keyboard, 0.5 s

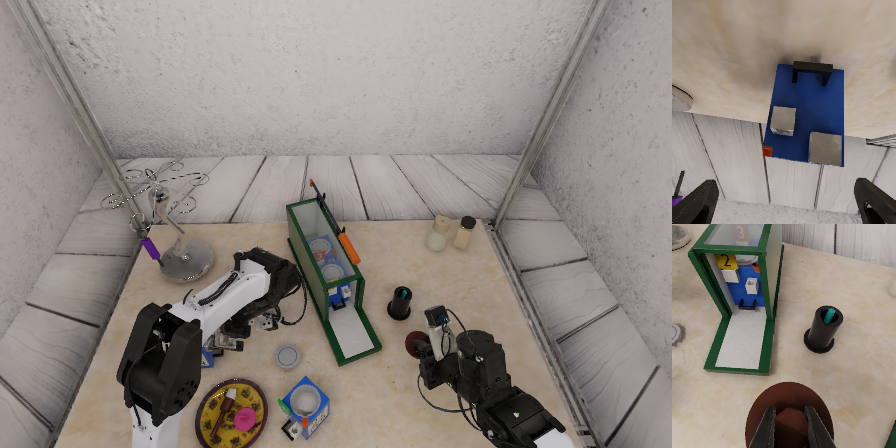R 192 701 339, -35 54 76, 91 0 42, 20. L -254 740 397, -71 70 4, 10 15 -98, 94. Camera 863, 1 72 69, 100 -2 0

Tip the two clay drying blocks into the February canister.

R> x20 L> a29 f30 s2 k4 q1 j1
